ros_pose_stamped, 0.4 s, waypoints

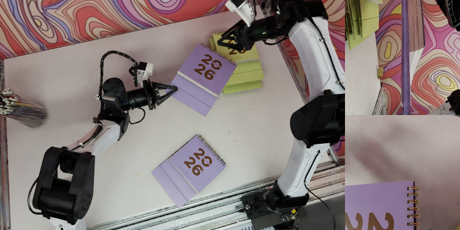R 509 -257 204, 36 71 -60, 64 -66 -40, 36. L 410 -69 143, 2 -100 -4, -1 -4 100, 5. Camera 142 4 790, 28 -7 -96, -25 -97 0
right_pose: {position: {x: 0.5092, y: -0.2566, z: 0.2042}, orientation: {x: -0.858, y: -0.255, z: -0.307, w: 0.323}}
right_gripper: {position: 0.0359}
left_pose: {position: {x: 0.4104, y: -0.0687, z: 0.1431}, orientation: {x: 0.722, y: 0.003, z: 0.011, w: 0.692}}
left_gripper: {position: 0.0054}

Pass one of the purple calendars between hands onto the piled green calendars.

right_pose: {position: {x: 0.4775, y: -0.2645, z: 0.2213}, orientation: {x: -0.868, y: -0.242, z: -0.269, w: 0.340}}
right_gripper: {position: 0.0408}
left_pose: {position: {x: 0.4211, y: -0.0917, z: 0.1539}, orientation: {x: 0.710, y: 0.036, z: 0.043, w: 0.702}}
left_gripper: {position: 0.0000}
